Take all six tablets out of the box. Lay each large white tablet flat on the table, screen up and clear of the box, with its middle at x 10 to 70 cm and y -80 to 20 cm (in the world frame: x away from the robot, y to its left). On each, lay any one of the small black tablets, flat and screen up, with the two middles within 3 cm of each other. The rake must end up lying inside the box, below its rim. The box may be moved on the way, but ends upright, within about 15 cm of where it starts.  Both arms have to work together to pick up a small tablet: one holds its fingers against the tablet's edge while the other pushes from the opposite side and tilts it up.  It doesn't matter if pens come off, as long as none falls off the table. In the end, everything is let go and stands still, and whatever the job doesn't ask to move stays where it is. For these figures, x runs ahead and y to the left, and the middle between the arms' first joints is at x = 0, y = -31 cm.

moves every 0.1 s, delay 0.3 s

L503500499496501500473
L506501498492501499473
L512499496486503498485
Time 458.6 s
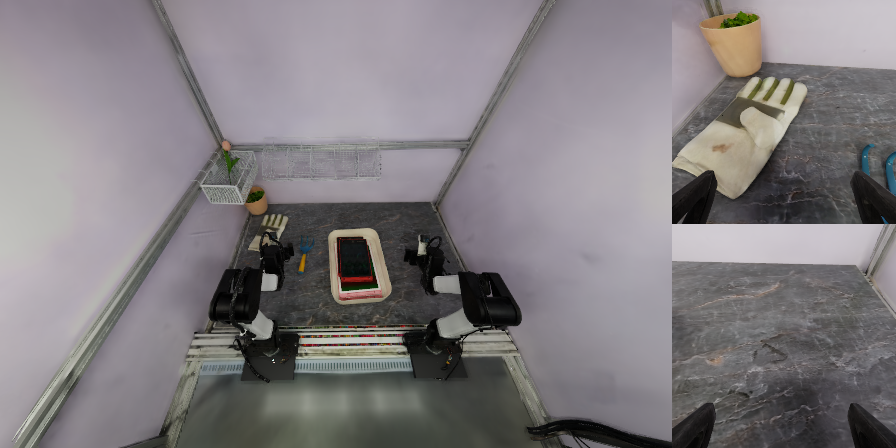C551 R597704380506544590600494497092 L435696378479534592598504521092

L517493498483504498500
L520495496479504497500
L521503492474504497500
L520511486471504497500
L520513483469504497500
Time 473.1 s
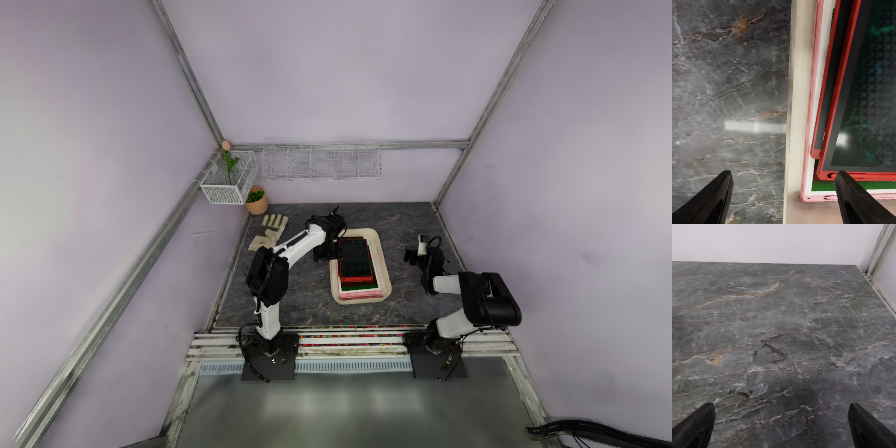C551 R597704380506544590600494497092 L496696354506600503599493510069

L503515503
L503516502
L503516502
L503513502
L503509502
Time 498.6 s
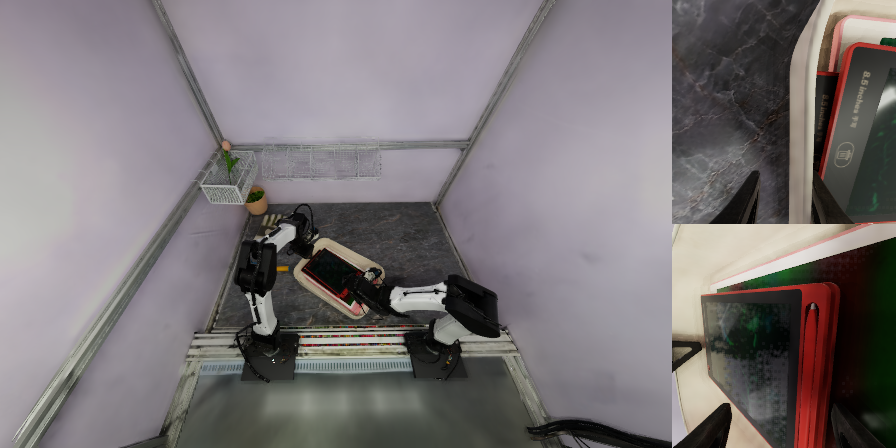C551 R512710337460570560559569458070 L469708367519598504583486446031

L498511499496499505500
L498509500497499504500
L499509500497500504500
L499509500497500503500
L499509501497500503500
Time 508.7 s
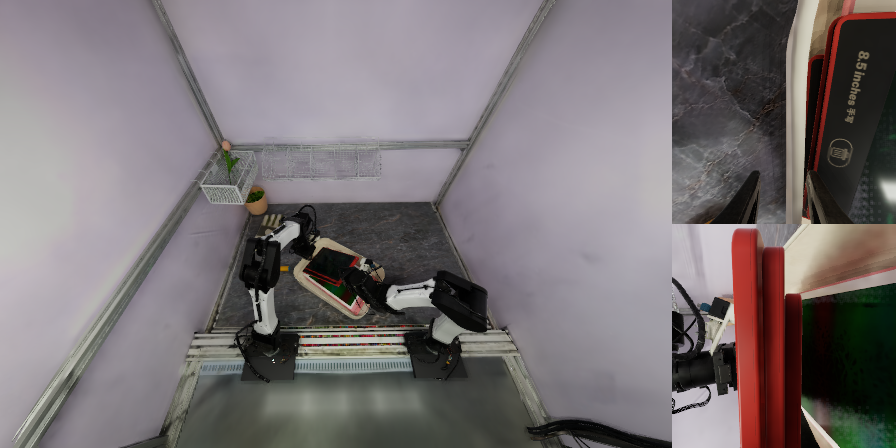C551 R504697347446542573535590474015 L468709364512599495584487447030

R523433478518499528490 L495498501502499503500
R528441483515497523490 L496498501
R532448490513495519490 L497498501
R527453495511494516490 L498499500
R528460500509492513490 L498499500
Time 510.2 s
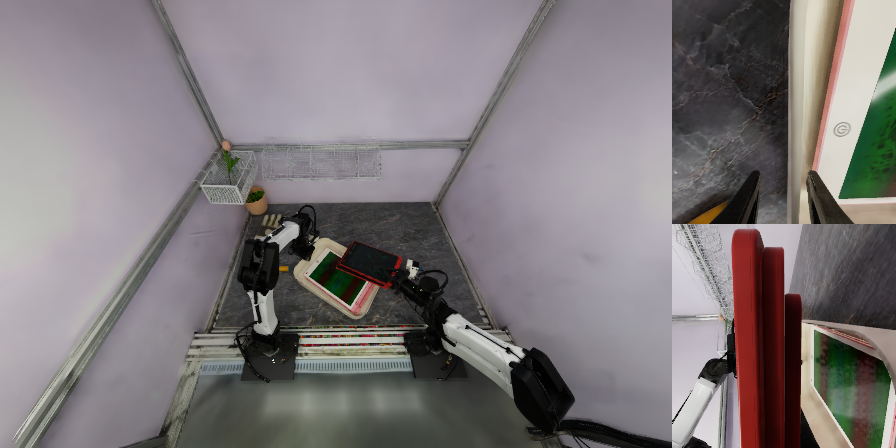C551 R551683343434519572514598487015 L467708362509600496584490447030

R507478489511483500490
R519478495511487499490 L500498501
R525477499512490498490 L500498502
R525478498511489499490 L500498502
R526476498511488500490 L500498502
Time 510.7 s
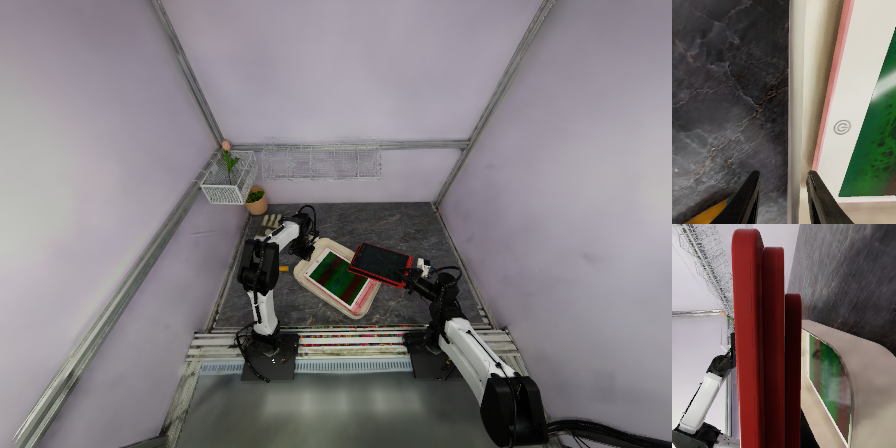C551 R561685343430519569513598486015 L467708362508600496584490447030

R528478499511488500490 L500498502
R518479497511487500490 L500498502
R518477496511488501490 L500498502
R522475495511490503490 L500498502
R528475497509492506490 L500498502
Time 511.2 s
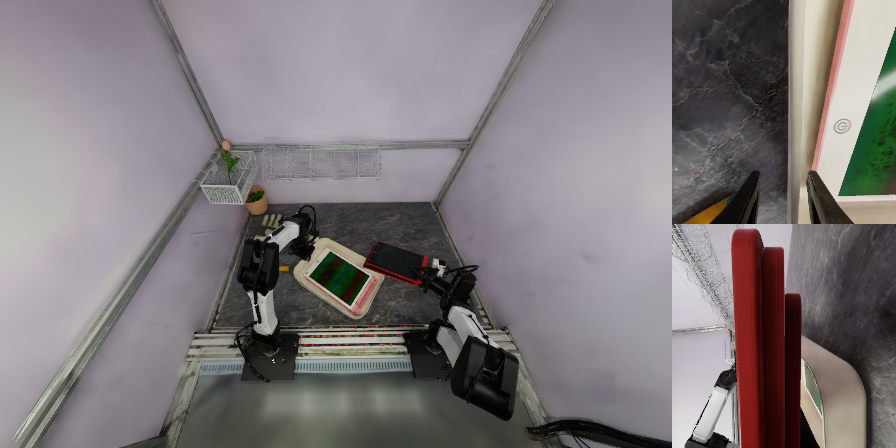C551 R578687346432520571509598481015 L467708362508600496584491447030

R530479500509494504490 L500498502
R526482500510493503490
R524483500511494502490
R527480503513496503490
R526489506513498501490
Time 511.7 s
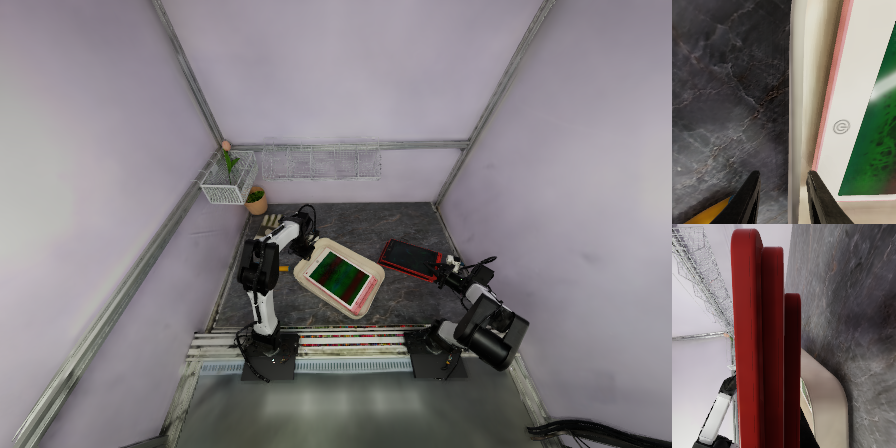C551 R593687349432523570513597480015 L467707363508600496584491447030

R520501508513500499490
R507498504510501501490
R506504506508501500490
R509510508508502500490
R509509508506503502490
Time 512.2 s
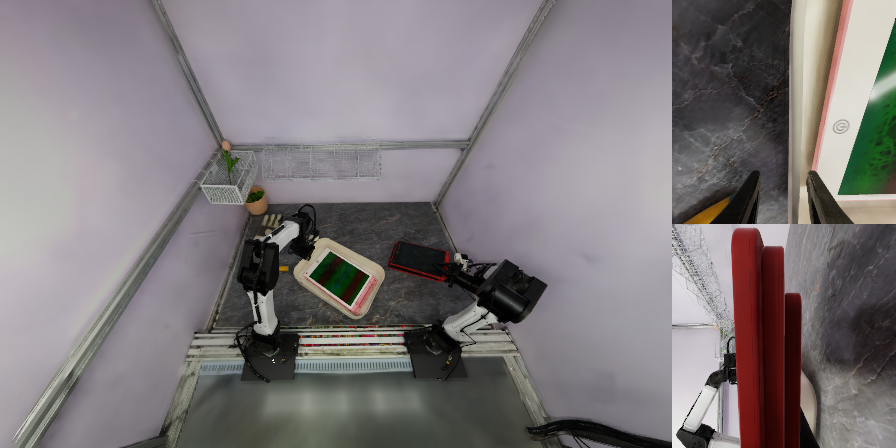C551 R602693351429524567522597489015 L467707363508600496584491447030

R502509505504503504490
R496505502501503506490
R492505501499503508490
R492503501499502509490
R492499502500502509490 L500500500
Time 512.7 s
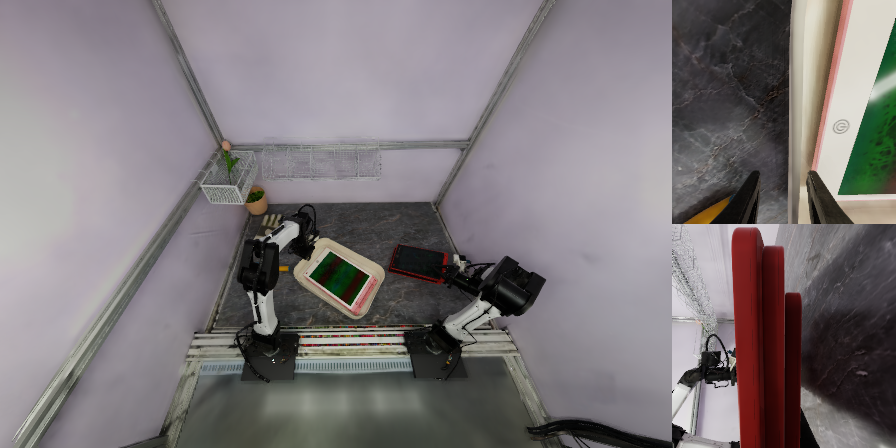C551 R605703352432529567531595491015 L467707363508600496584491447030

R492497503501501509490
R492498502501500507490
R492500501500500506490
R491502500499500506490 L500499500
R491504499498500506490
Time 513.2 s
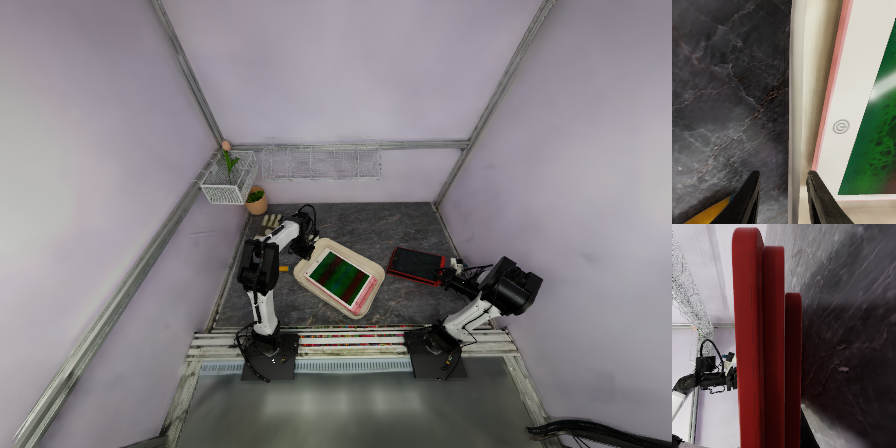C551 R604706353432529568528595488015 L467707363508600496584491447030

R492503499498499505490
R492502498498499504490
R493501498497499504490
R493500497497499503490
R493500497497499503490
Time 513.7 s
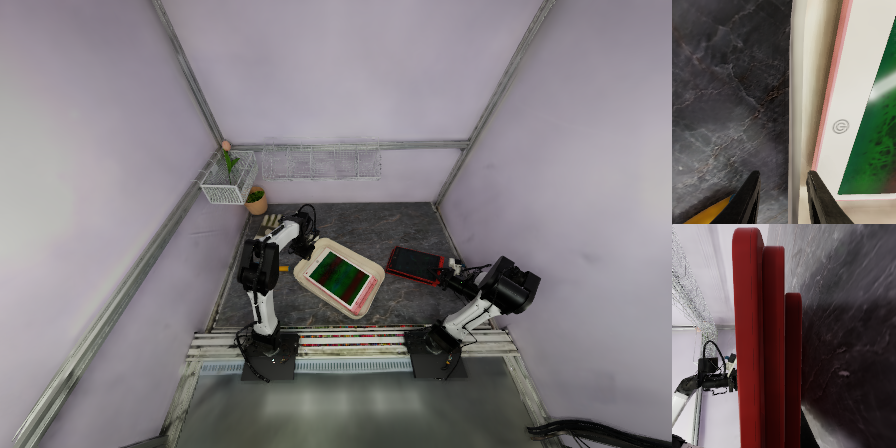C551 R603707353432526569526596488015 L467707363508600496584491447030

R493500497497499503490
R494500497497499503490
R494500497497499503490
R495500497497499503490
R496500497498499503490
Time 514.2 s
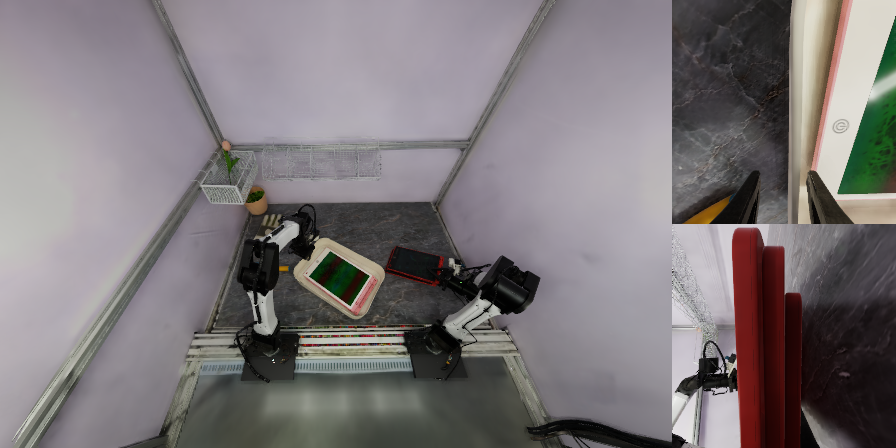C551 R602707353432526568525596488015 L467707363508600496584491447030

R497500498
hold
hold
hold
hold
